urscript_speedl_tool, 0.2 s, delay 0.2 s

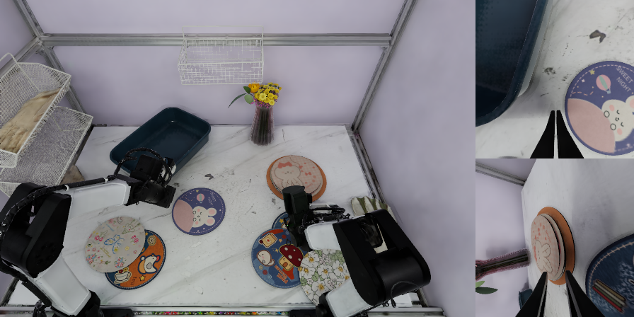R 202 772 477, 25 56 79, 2 81 -58, 24. L -238 781 497, 16 88 46, 94 0 -34, 0. Camera 824, 0 76 64, 100 0 0

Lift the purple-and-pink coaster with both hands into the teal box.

speedl(in_tool([0.002, -0.037, -0.021, 0.08, -0.01, 0.03]), a=5) # right
rq_move(186) # right
speedl(in_tool([0.000, 0.000, 0.000, 0.00, 0.00, 0.00]), a=5) # left
rq_move(255) # left
